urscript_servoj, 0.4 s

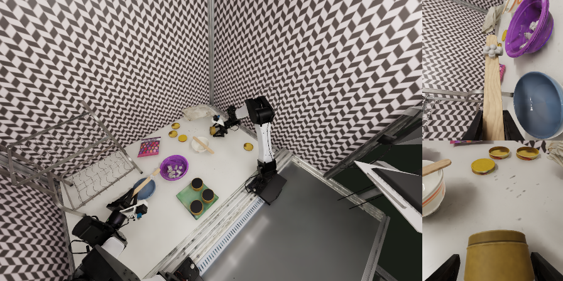R joints -26 125 72 -17 -56 -64, 445 -368 29, 54 65 -54, 76 -65 -2, 82. L joints 12 95 33 38 65 94, 368 230 138, 58 -80 -18, -37 -6 -93, 19. Camera -33 141 765, 45 -45 -77, -71 -71 0
servoj([-0.4540, 2.1763, 1.2645, -0.2887, -0.9748, -1.1147]) # right
rq_move(34) # right
servoj([0.2124, 1.6574, 0.5704, 0.6696, 1.1319, 1.6342]) # left
rq_move(203) # left

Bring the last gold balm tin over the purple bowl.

servoj([-0.4997, 2.2792, 1.1333, 0.2397, -1.2785, -0.8881]) # right
rq_move(33) # right
rq_move(255) # left
